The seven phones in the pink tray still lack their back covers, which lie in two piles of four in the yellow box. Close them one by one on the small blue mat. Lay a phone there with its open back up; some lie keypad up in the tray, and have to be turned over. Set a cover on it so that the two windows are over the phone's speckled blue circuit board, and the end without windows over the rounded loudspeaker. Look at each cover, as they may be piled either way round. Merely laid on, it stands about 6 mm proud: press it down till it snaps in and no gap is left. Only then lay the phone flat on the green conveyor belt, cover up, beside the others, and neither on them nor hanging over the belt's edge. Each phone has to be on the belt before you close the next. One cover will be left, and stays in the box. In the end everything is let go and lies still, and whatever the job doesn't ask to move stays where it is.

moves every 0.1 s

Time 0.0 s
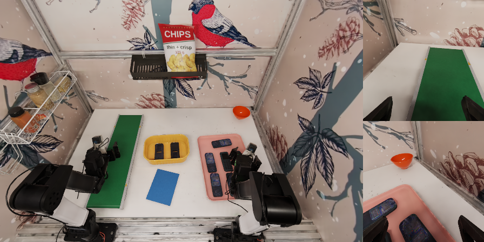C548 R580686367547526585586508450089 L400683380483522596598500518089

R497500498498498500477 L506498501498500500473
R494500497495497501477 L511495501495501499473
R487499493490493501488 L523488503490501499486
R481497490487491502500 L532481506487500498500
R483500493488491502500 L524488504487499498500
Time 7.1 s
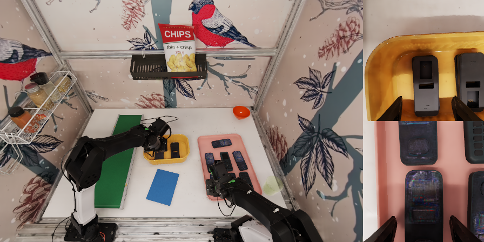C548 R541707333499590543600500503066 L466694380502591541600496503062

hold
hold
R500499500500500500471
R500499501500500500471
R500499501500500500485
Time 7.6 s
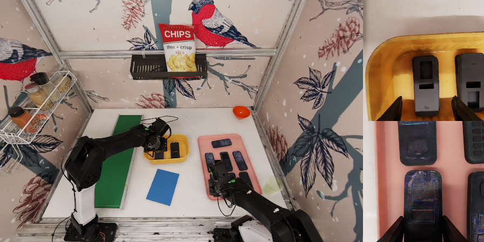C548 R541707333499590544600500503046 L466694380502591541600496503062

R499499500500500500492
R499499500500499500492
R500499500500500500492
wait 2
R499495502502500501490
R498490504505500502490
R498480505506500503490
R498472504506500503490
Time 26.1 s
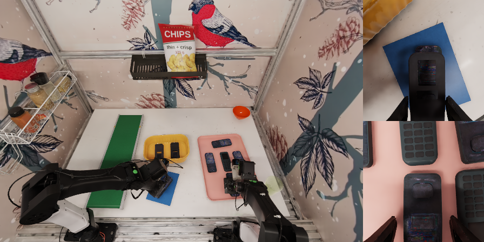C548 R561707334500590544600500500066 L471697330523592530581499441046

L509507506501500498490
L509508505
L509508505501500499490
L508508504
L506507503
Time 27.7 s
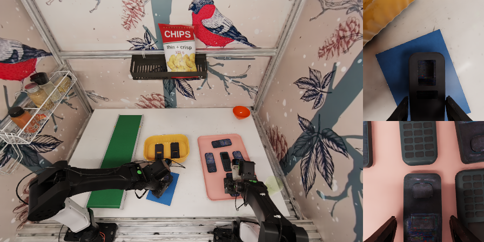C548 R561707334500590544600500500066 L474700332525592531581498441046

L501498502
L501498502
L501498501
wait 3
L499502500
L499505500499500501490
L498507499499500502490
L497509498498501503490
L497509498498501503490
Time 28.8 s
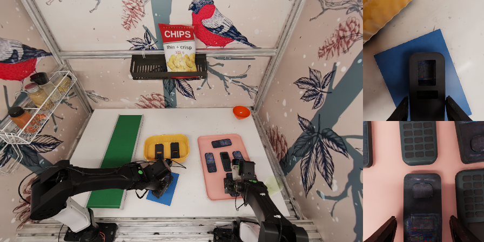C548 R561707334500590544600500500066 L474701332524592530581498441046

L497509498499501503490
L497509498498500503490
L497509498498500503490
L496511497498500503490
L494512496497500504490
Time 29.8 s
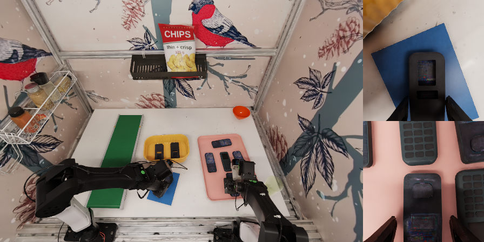C548 R561707334500590544600500500066 L474704332521593530581500441046

L481528486493501509490
L486517489495500506490
L490509493497500504490
L493505495498500502490
L496501497499500501490
L495501497
L495501496
L495501496
L495501496
L495501497
L495501497
L495501497
L496501497
L495501497
L496501497
L496502497
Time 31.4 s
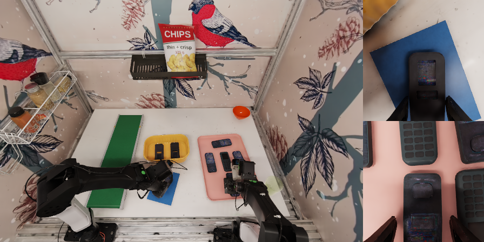C548 R561707334500590544600500500066 L474704332521593529581501441046

L497502497
L498502498
L499502499
hold
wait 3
R500500500500500500471 L501497500500500499490
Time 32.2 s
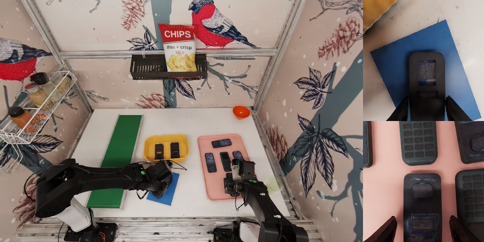C548 R561707334500590544600500500059 L473704331520593529581501441046

R500500500500500500471 L502492501501500497490
R500500500500500500485 L503486501502501495490
R501500500500500500491 L504480502503501494490
R501496502502500499492 L504473505504500493490
R501492503503500499492 L502470508504500493490
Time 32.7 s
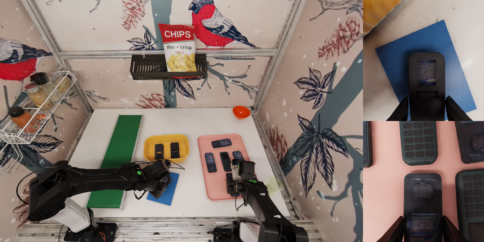C548 R561707334500590544600500500046 L472700330523593529581499441046

R501484505506500499490 L495469509503500495490
R501476507508500499490 L490468510503500497490
R501467504507500499490 L486468510502501498490
R500460502505500499490 L486467510502501499490
R500460501503500500490 L490470510502502499490
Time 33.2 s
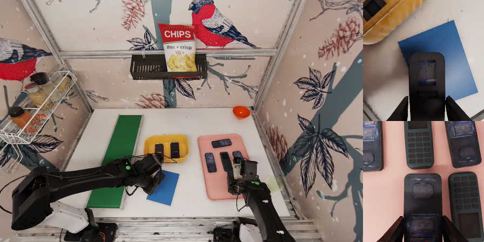C548 R561699334501587549600499500046 L464693331521593529582499442046

R500466500 L495473510503502498490
R500480498 L500480508503502498490
R500489498 L504484507503502497490
R500490501 L508484508503501496490
R501489504 L510484510504501495490
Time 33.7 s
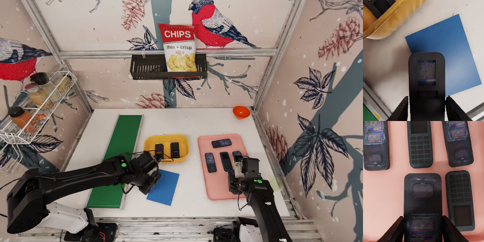C548 R561696332500588547600500500046 L461691331519594527581501441046

R501487506504500499490 L511483511504501494490
R501487507504500499490 L512484511505501494490
R501488507504500499490 L511486509504500495490
R501492505503500499490 L508491506503500496490
R501497502 L505495504502500498490
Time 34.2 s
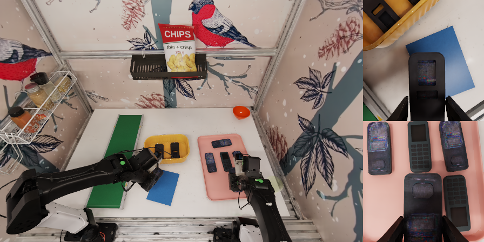C548 R561693334501587549600499500046 L463687333523593530581499441046

L502498502
L501499501
hold
hold
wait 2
R492500501500502501490 L493499503500498500490
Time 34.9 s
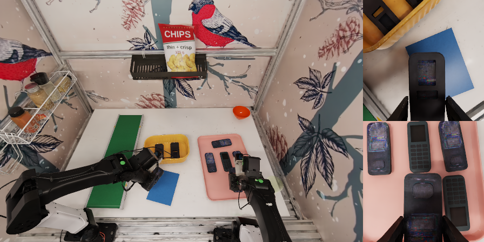C548 R561692334501587549600498500046 L463687333524592530580499441046

R485500500500503501490 L485498505500497500490
R473500500500507501490 L471497509500495500490
R468500499500512501490 L460499509499493501490
R471501499499515502490 L459505504497494503490
R474501499499519502490 L457510501495495505490
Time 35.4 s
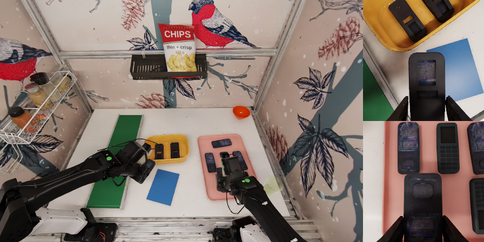C548 R546692334499587549600500503046 L453681340524590537586498449046

R474501500499522501490 L456511502494495505490
R470501500499522501490 L453511503494495504490
R481501501500520500490 L465511499494497504490
R483501501501521500490 L469511502494498503490
R480501500501520500490 L470512507494497503490
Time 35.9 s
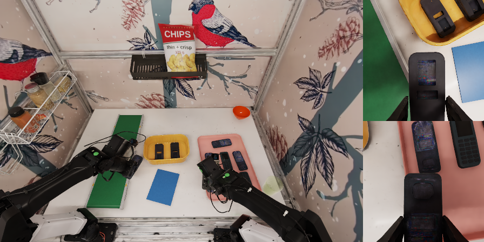C548 R532692333504588547599501489046 L438681346518590539591500458046

R471502499500519500490 L465511514494494502490
R481502500500516500490 L474511510495496502490
R482502500500517499490 L480510515495497501490
R480502499500518498490 L482507521496497500490
R471503499500517498490 L478506531497495499490
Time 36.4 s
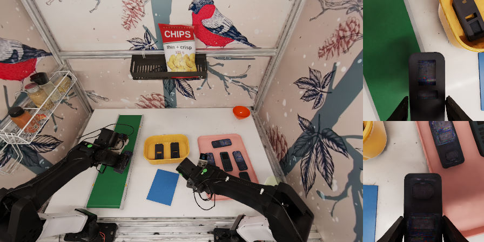C548 R516692333508589545597503477046 L426682354511592538595501469046

R481503499500515498490 L484505524498496499490
R485503499500515498490 L487506526499497499490
R483503498500516497490 L488506529499496498490
R474504498500515497490 L483506537500494498490
R483505498500513496490 L488506529500495499490
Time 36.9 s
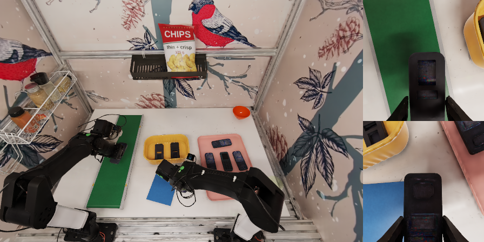C548 R500692333509590544594507466046 L418682367507591540598502478046

R486504498500514496490 L489506529500495499490
R486504497500514496490 L487506531499495498490
R477505497499514496490 L481507538499492498490
R486506497500512495490 L485508529499494498490
R487507497499513495490 L487509528499495499490
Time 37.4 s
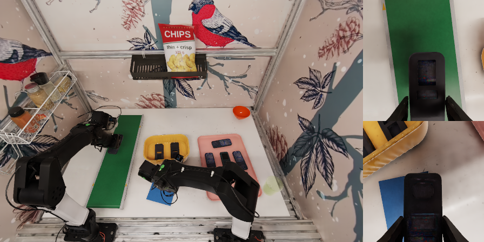C548 R486692333510590542589511455046 L411682379504591542599502487046

R486507496499513494490 L487510529499494498490
R477507497499514495490 L482511537499492498490
R486507496499511494490 L486511527499493498490
R495516496498510492490 L491519518497494498490
R504523496497509490490 L495525510496496499490
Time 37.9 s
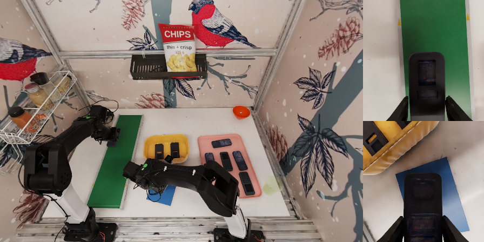C548 R473693333512591540583514446046 L406684390501590543600502493046

R502528496497509489490 L495530510495496499490
R504526495497507490490 L495527508496496499490
R509523495497505490490 L496523506496497498490
R514519496498504491490 L498519504497497499490
R515519496498503491490 L499518503497498499490
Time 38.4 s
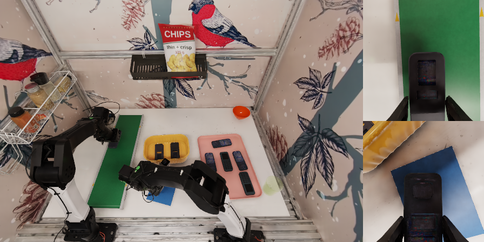C548 R470699333516591538581510442046 L405690393501592540600501495046

R515520497498502491490 L499519501497498499490
R515518497498502491490 L499517500497498499490
R514518497498502491490 L499519499496498499490
R515519497498502491490 L499521498495498499490
R514520497498502491490 L499524497494498499490
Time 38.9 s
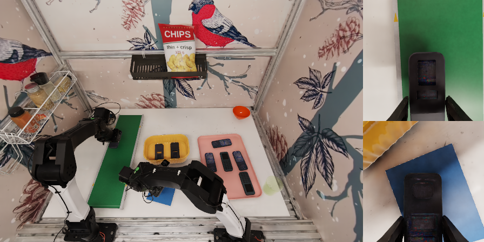C548 R470702333519591537581508441046 L405692394501592540600501495046

R514518497498502491490 L499522497494498499490
R514516497498502492490 L499518497495498499490
R513512497498502493490 L499514497496498499490
R513510497499502493490 L499512498497498499490
R513510497499502493490 L500512498497498499490
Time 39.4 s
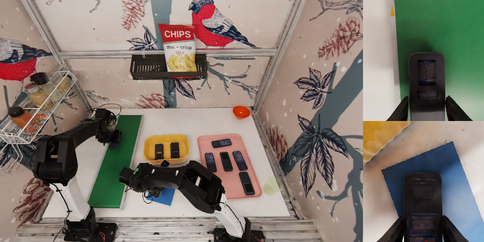C548 R471704332520591537581506441046 L405695393501593538600501495046

R513510497499502493490 L500511498497498499490
R513509498499502493490 L500508498
R512506498499501494490 L500504498
R509502499499500496490
R507500500
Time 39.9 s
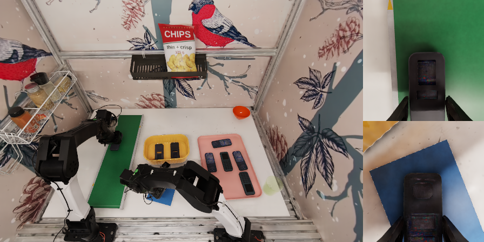C548 R473706332524590535580502440046 L405697393501593536600500497046

R505500500
R504500501
R503500501
R502499502
hold
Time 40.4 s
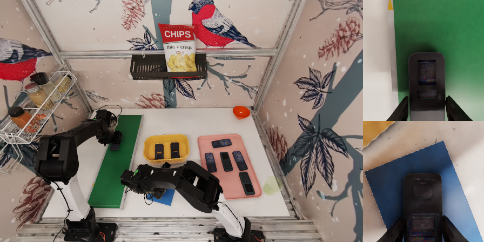C548 R474707331526590535580500440046 L405697393501593536600500497046

hold
R499498501
R499498500
R499498500
hold
R499498501
R499498501
